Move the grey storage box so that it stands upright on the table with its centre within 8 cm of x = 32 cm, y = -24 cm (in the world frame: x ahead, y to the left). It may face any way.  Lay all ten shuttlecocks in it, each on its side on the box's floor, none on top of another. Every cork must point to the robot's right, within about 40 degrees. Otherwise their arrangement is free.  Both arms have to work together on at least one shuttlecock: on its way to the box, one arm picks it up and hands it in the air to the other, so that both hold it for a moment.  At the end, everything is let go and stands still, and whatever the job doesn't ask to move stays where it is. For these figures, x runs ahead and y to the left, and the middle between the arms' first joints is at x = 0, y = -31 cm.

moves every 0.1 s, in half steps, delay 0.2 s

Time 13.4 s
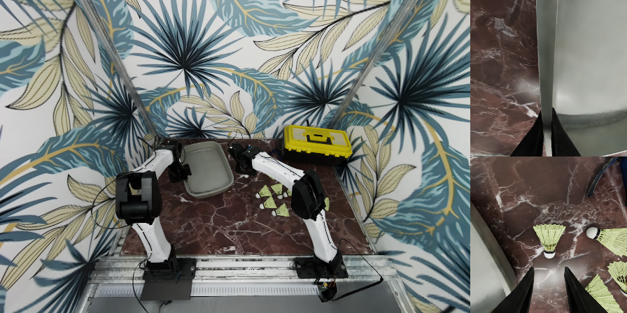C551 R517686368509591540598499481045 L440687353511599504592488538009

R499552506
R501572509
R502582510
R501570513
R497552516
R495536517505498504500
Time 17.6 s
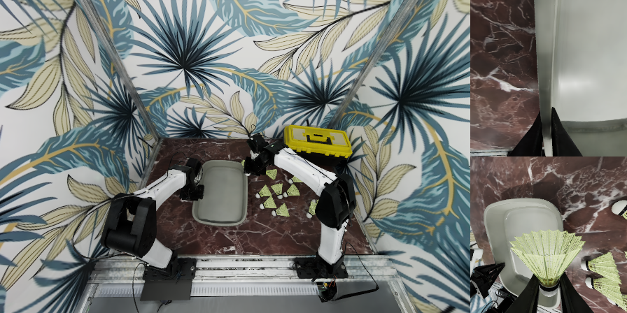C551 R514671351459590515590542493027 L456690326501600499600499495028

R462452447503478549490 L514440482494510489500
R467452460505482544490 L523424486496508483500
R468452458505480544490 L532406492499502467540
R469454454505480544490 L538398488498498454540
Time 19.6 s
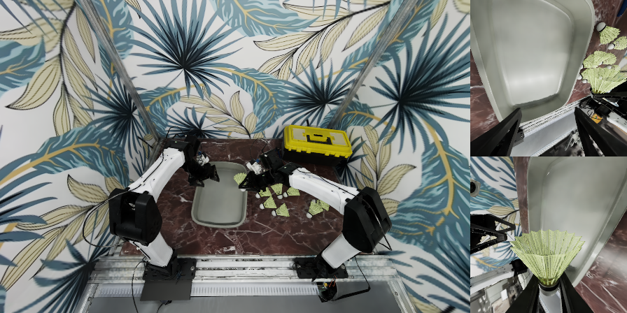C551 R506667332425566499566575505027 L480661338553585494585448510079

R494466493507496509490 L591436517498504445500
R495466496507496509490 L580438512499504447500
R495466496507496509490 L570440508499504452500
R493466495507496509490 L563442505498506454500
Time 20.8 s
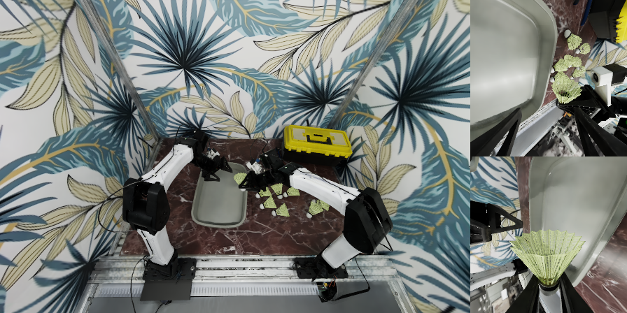C551 R506665331424565499565576505027 L494657344571570492570431517079

R497478497506498507490 L536450492503510468500
R497480497506498507490 L534450491503510468500
R496480498506498507490 L534450491503510468500
R496480498506498507490 L534452491503510468500
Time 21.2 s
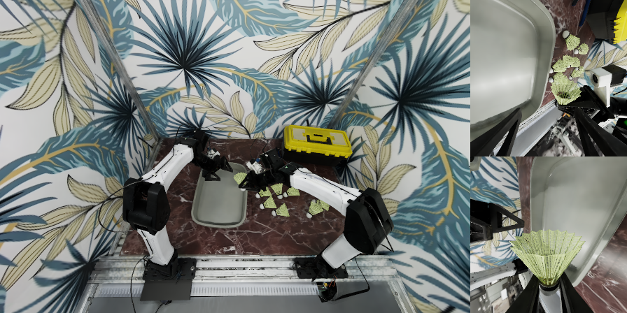C551 R506665331424565499565576506027 L494657345572569493569430517079

R497480497506498507490 L535452489503510468500
R497480497506498507490 L534452491503510468500
R497480497506498507490 L533452490503510468500
R497480497506498507490 L534452491503510468500
R497480497506498507490 L533452490503510468500
R497482497504498506490 L533452490503510468500
R496490498 L533452490502510470500
L533454490502510470500
L533454490502510470500
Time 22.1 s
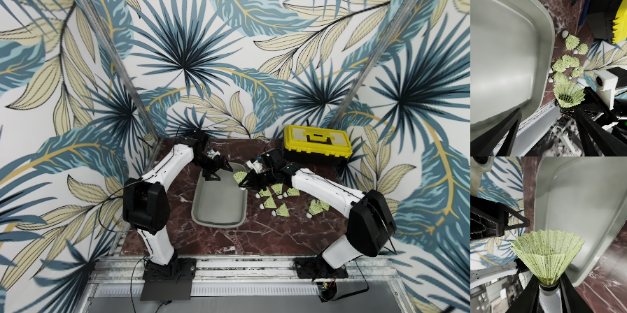C551 R506662331422563500563577508027 L494657345572569493569430517079

L533454488502510470500
L533452488502510470500
L533454488502510470500
L533452488502510470500
L533452488502510470500
L533452488502510470500
L533454488502510470500
L533454488502510470500
L531456489502508470500
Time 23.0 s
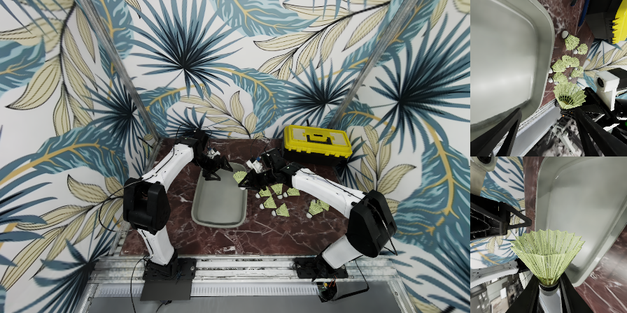C551 R506662331422563500562578508027 L494657345572569492569429517079

L528456490503508473500
L528458490503508473500
L526458489503508473500
L528460490503508473500
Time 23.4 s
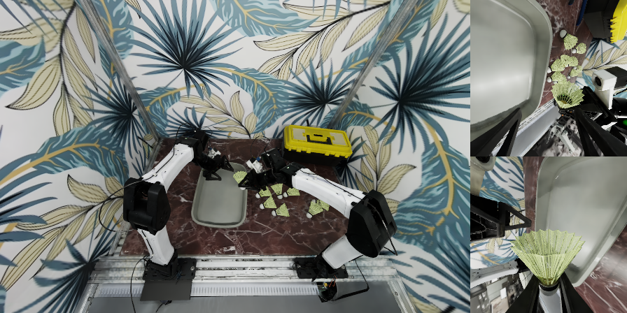C551 R506662331422563500563578508027 L495656345573568492568429517079

L533462490504508471500
L535462489504508471500
L533462488503508473500
L530464485500508474500
L527464483500508474500
L526464485500508474500
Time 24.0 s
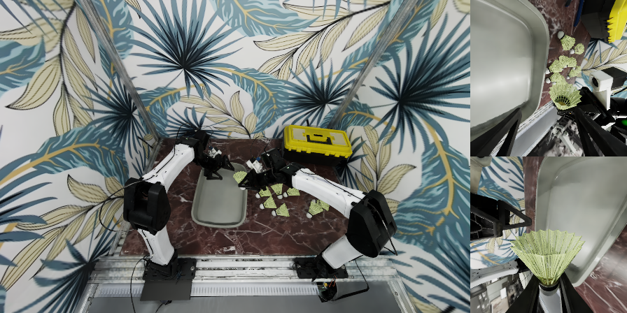C551 R506662331422563500563578508027 L496656345574567493567428515079

L526464485500508474500
L527464483500508474500
L525464482500508474500
L525464482500508474500
L525466482498508475500
L525466482498508475500
L525464482498508473500
L525464482498508473500
L525464482498508475500
L525466482499508476500
L525466482499508476500
L525466482499508476500
L525466482499508476500
L525466482499508476500
L522466483499506476500
L519468486500506478500
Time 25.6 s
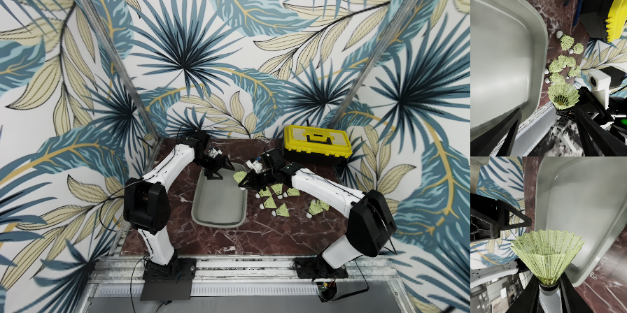C551 R506662331422563500563578508027 L497656345575565492565426515079

L515468489501504483500
L512466492503504484500
L512468492502504486500
L510468491502504486500
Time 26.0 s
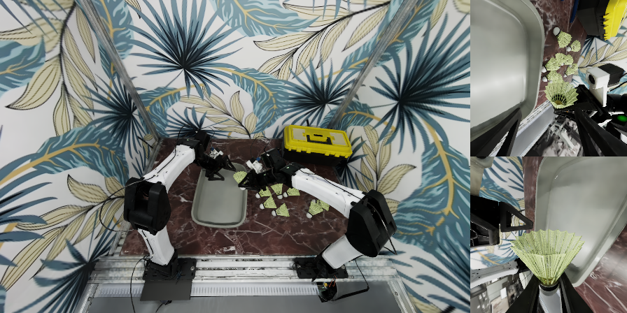C551 R506662331422563500563578508027 L498656344577563491564424515079

L509470493502504486500
L509470493504504486500
L533476488505506487500
L557484483508506486500
L571494480508506486500
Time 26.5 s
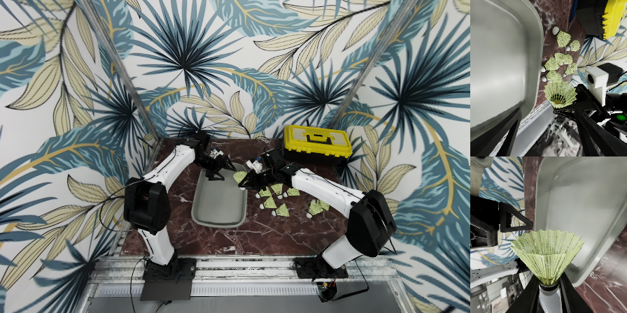C551 R506662331422563500563578508027 L498655344577563491563424514079

L572500485508504486500
L555496499508500486500
L540494508507498488500
L530490511507498490500
